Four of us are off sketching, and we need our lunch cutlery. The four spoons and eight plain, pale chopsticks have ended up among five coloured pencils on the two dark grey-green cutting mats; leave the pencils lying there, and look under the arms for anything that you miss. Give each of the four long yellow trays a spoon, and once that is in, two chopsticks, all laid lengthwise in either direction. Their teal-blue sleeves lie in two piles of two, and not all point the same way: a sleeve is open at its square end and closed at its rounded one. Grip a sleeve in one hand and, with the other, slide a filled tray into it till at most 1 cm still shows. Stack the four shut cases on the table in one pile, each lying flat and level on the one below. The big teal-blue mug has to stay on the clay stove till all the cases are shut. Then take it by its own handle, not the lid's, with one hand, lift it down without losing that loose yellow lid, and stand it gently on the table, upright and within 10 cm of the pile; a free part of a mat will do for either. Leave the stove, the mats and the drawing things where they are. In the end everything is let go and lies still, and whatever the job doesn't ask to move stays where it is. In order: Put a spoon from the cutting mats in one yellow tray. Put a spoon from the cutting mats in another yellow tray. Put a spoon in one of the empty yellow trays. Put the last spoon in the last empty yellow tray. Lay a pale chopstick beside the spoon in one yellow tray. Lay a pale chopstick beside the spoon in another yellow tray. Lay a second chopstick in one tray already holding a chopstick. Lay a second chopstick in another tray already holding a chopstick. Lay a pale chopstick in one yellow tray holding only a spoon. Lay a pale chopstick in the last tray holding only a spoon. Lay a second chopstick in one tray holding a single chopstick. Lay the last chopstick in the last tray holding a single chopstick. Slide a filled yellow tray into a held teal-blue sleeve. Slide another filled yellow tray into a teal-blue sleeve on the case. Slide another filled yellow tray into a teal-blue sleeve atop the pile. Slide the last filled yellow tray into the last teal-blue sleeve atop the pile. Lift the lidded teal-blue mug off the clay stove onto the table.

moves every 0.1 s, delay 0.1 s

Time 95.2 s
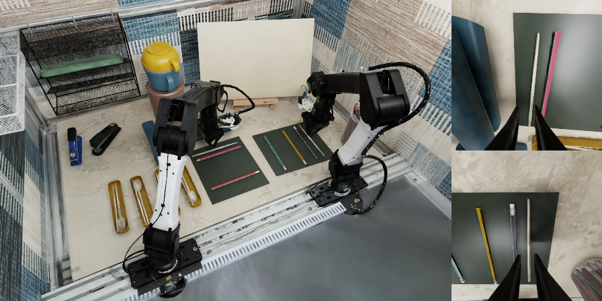C547 R586702459496599512592499538022 L491703445504600506543504410022

R502508498 L512508500500504497500
R501505499 L511507498499504497500
R501503498 L511505498499504497500
R501503497 L511504498499504497500
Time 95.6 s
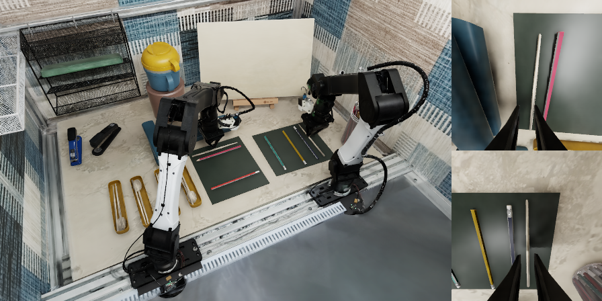C547 R586704460496599512592499538022 L491704445504600507543505410022

R501503496 L511504498499504498500
R501503496 L511504498499504498500
R501501497 L510504498499503498500
L507502499
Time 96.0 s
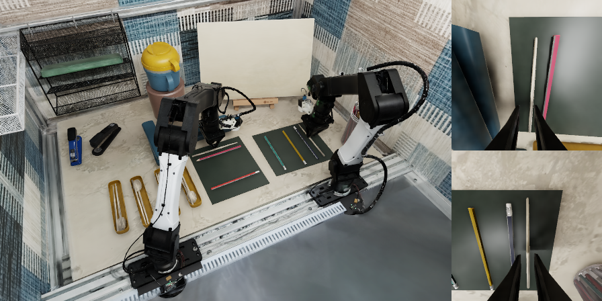C547 R586705459496599511592499539022 L493705445505600506540503409022

R500498501 L503500500
R500498501
R500498501
hold
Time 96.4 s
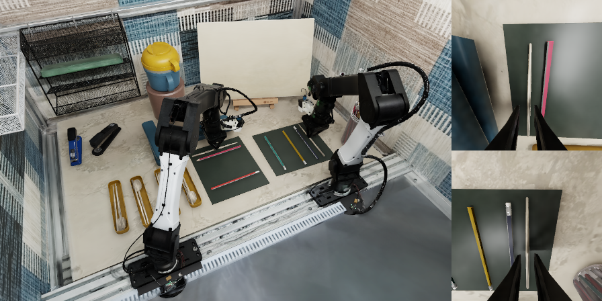C547 R586705459496599513592499539022 L494705445507600506540503408022

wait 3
R500506497497500500500 L498505500499500501500
R500512495494500499500 L498511499497500501500
R501515494492500498500 L498514498497500501500
R501516493492500498500 L498514498497500501500
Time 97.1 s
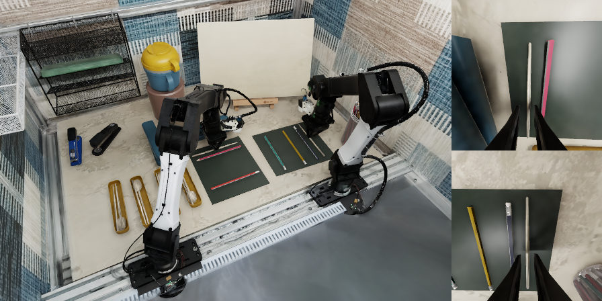C547 R586706458496599510592500539022 L494708444506600504540501408022

R501513494493500498500 L498509499498500501500
R501510496494500499500 L498508499
R501510496495500499500 L498508498498500501500
R501509496495500499500 L498509498
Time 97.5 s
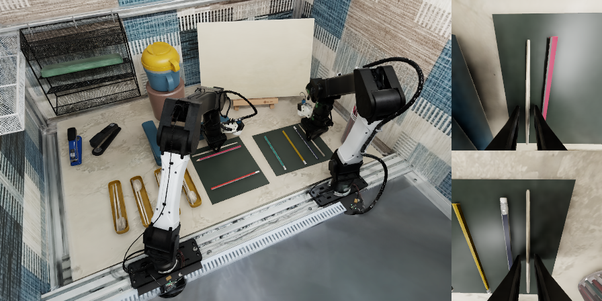C547 R587709458497600505592501539022 L494709444506600503540500408022

R500506497497500499478 L498509498497500501478
R500506497497500499478 L498509498497500501478
R500506497496500499492 L498509497497500501492
R500506496496500499500 L497508497497500501500
